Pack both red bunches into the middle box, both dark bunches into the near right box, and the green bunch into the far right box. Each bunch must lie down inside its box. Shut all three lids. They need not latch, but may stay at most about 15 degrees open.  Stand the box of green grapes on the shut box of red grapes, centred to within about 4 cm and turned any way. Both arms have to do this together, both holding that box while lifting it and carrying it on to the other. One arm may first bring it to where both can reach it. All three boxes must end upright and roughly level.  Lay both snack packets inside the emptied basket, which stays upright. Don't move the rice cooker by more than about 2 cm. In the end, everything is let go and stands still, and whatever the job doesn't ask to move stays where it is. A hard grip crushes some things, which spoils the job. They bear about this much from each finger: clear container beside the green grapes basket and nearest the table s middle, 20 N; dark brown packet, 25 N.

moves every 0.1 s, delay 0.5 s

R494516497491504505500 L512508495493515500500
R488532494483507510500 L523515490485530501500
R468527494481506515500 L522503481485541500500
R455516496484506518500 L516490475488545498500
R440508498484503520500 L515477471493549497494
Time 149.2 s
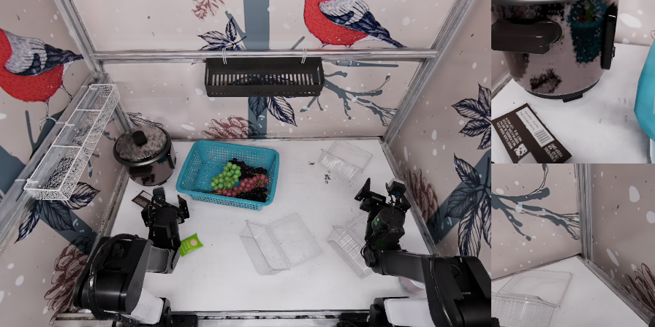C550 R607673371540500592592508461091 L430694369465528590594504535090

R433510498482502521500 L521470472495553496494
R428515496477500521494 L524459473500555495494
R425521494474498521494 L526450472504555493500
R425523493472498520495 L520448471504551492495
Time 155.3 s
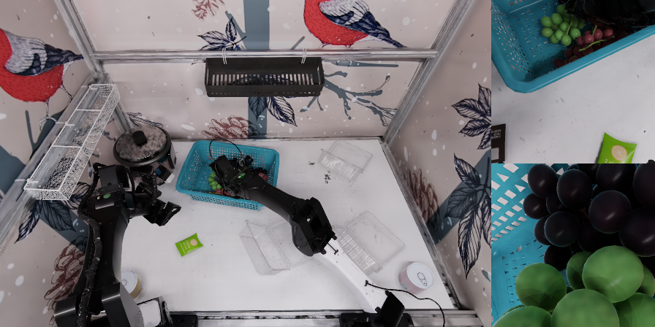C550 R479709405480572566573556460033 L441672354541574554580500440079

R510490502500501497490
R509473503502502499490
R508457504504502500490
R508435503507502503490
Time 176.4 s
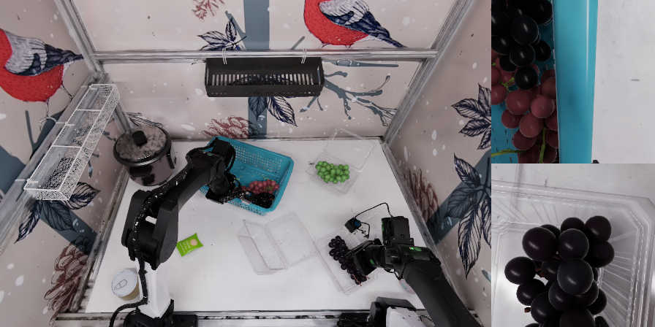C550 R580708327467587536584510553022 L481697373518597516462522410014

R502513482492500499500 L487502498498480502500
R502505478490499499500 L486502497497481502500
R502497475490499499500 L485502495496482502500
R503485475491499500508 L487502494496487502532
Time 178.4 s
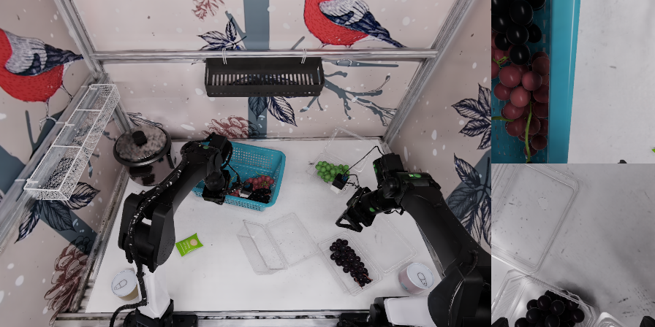C550 R571679350457589518556511582078 L478687370512598512485514402046

R488499525498489499500 L521485546500465481505
R494504508496494499500 L512484531503476486505
R498507496494497499500 L505487521503485491500
R499510488492498499500 L500494509501492495500
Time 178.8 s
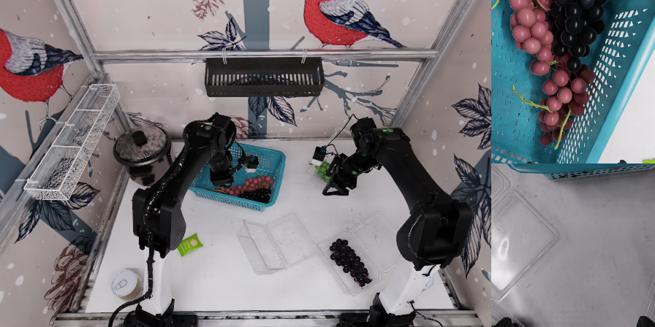C550 R562673374453588507529507595075 L484678380518598512515510402046

R499509490493499499500 L499495507501495497500
R499509492494499499500 L498497505501496497500
R499509493494499499500 L498497505501497498500
R499509494495499500500 L498497505501498498500
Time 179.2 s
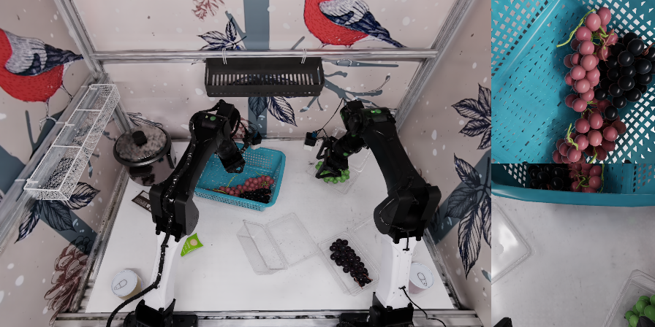C550 R558670385453588507519502598075 L491676393527594520544506410052

R500507496496499500500 L497495504501498498500
R500504498 L498496504
R500502498 L498497503
L500498502
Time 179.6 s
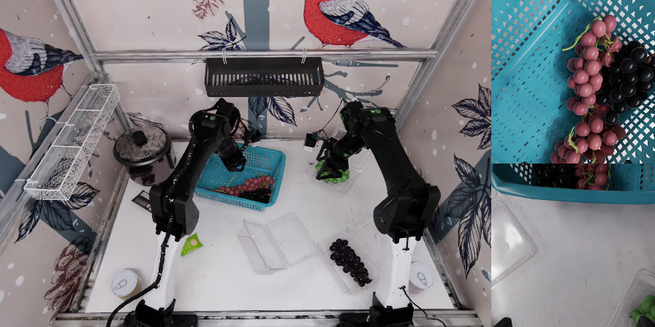C550 R558670384453588504518505598075 L491675394528594521548505412052

L501498501
hold
hold
hold
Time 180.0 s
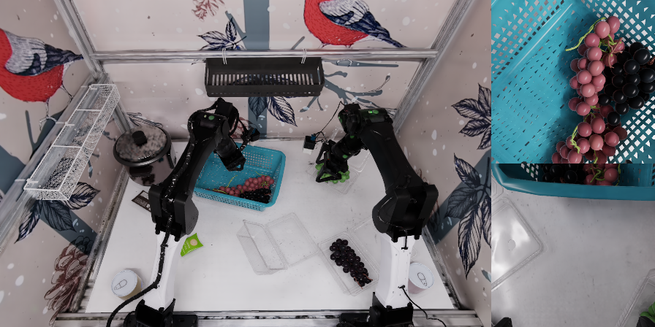C550 R558672382454589501517508598075 L491675395528593522549505413052

hold
hold
hold
hold
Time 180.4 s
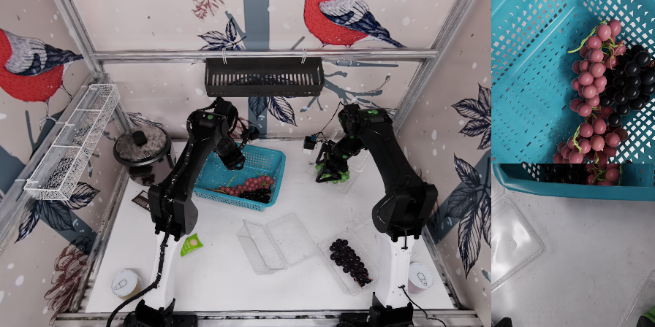C550 R558672382453588500517509598075 L491674395529593522550505413052

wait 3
L505510504
L509520509501501502500
L517541509498503503500
L522560506494504505500
L525569503493504506506
L526568502493505506506
L521556503496503504500
L516545506499502503500
L510532505
L507528503
